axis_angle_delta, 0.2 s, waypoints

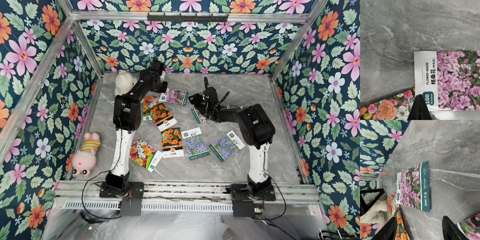R 481 -32 64, 66 52 -54, -16 -61 -78, 58. L 562 157 61, 41 -11 -91, -23 -97 1, 0. Camera -150 37 948, 50 0 -87, 2 -100 0

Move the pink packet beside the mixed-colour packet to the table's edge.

right position: 0.5 0.7 0.8; rotation: 0.71 -0.70 0.09 2.3; gripper: 5.7
left position: -0.1 -0.1 -0.3; rotation: 0.56 0.77 -0.30 0.7
